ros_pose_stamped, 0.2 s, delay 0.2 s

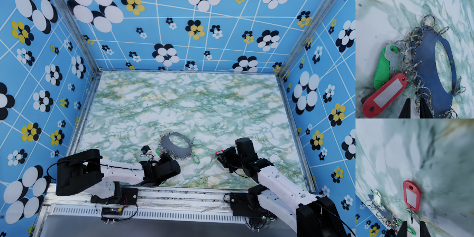R 191 -166 26, 38 52 -77, -73 -35 -59, 14. L 184 85 27, 72 -16 -68, 47 -60 65, 11. Camera -115 12 918, 50 3 -87, 5 -100 -1
right_pose: {position: {x: 0.1912, y: -0.1655, z: 0.0264}, orientation: {x: -0.821, y: 0.459, z: -0.041, w: 0.338}}
right_gripper: {position: 0.0135}
left_pose: {position: {x: 0.1835, y: 0.0847, z: 0.0272}, orientation: {x: 0.835, y: 0.377, z: 0.320, w: 0.242}}
left_gripper: {position: 0.0108}

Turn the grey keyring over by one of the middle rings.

right_pose: {position: {x: 0.1968, y: -0.1590, z: 0.0211}, orientation: {x: -0.820, y: 0.459, z: -0.042, w: 0.338}}
right_gripper: {position: 0.0123}
left_pose: {position: {x: 0.1916, y: 0.0834, z: 0.0204}, orientation: {x: 0.833, y: 0.379, z: 0.321, w: 0.243}}
left_gripper: {position: 0.0101}
